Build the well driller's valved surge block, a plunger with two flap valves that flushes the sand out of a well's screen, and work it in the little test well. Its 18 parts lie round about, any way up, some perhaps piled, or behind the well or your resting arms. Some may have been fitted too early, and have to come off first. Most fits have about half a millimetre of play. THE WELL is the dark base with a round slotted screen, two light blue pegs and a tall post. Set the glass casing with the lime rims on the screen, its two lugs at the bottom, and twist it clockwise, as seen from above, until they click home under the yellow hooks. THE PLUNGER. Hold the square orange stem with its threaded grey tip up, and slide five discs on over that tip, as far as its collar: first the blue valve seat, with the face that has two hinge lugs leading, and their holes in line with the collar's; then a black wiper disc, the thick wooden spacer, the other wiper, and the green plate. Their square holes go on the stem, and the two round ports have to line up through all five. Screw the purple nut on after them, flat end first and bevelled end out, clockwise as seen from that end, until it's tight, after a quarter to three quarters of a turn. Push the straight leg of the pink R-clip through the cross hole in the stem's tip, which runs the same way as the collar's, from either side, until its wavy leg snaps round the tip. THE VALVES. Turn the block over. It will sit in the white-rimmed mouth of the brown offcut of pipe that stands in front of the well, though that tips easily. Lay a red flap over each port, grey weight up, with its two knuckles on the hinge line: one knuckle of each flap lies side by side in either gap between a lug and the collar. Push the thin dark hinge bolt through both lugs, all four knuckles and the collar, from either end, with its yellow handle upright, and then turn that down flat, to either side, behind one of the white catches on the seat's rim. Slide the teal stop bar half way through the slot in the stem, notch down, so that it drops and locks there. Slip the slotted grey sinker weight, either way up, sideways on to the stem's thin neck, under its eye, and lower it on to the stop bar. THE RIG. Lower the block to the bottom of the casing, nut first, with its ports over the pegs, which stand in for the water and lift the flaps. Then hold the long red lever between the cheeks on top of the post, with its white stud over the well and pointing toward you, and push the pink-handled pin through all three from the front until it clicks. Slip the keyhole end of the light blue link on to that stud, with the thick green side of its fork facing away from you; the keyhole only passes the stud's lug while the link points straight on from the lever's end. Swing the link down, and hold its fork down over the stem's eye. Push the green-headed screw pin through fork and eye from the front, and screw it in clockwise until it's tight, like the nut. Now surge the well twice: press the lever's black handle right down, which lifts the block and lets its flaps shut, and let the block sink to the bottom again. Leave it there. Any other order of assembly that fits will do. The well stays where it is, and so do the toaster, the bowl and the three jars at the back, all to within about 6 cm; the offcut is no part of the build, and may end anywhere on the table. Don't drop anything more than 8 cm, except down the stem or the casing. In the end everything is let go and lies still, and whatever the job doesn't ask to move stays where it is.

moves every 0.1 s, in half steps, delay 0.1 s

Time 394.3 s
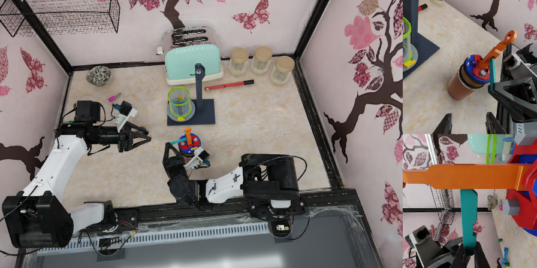C563 R469679332467499594502600502011 L453677340590539520538454420034

R514496505
R516496505
R516496505
R514498505
R510500505
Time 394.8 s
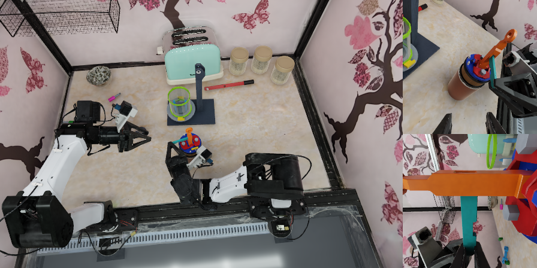C563 R470679332465499594501600502011 L453677340590539520538454420034

R506500504
R506500504
R506502504
R506502504
R506502504
R506502504
R506502502
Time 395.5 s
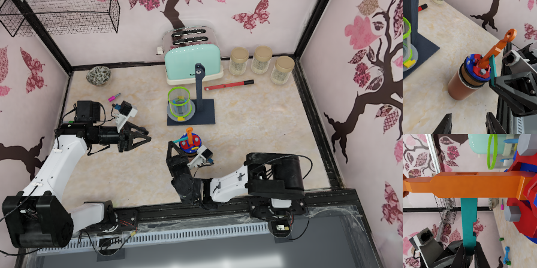C563 R471678333465499594500600502011 L453677340590539520538454420034

R504502502
R504504500
R502504500
hold
R500504500
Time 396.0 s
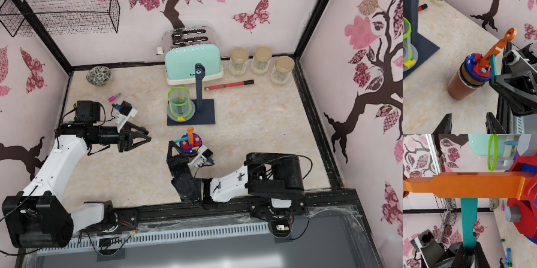C563 R471678333467498594500600502011 L453677340590539520538454420034

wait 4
R488504495
R480502493
R478502493
R473502490500498500490
R471500488
R469500488
R467498486
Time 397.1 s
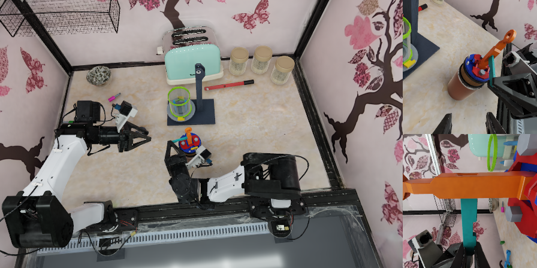C563 R470679333469498595501600502011 L453677340590539520538454420034

R469496486
R475496487500494504490
R485496489500492504490
R485496489500492504490
R485496489500492504490
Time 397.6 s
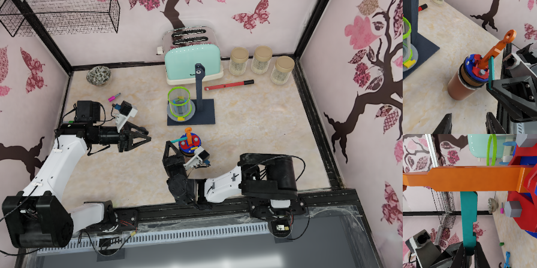C563 R469679333470499595501600502011 L453677340590539520538454420034

R485496489500492504490
R485496489500492504490
R485496489500492504490
R485496489500492504490
R485496489500492504490
R486496493500494504490
R488496495
R492498498
R494498500
R496498500
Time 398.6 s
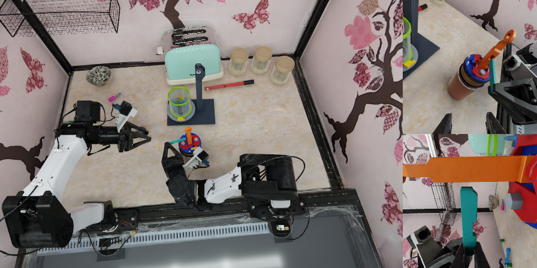C563 R468679332468498595500600502011 L453677340590539520538454420034

R496496500
hold
hold
hold
hold
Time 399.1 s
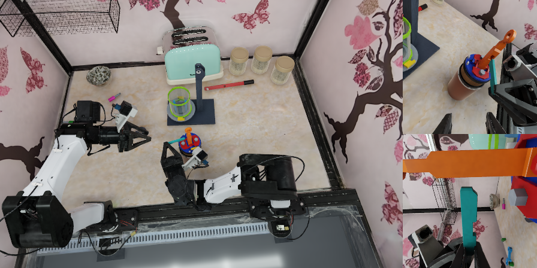C563 R467678332467498595499600502011 L453677340590539520538454420034

hold
R506504502500504498490
R512504507502506496490
R512504507502506496490
R512504507502506496490
R512502505502506496490
R512504505502506496490
R512504505502504496490
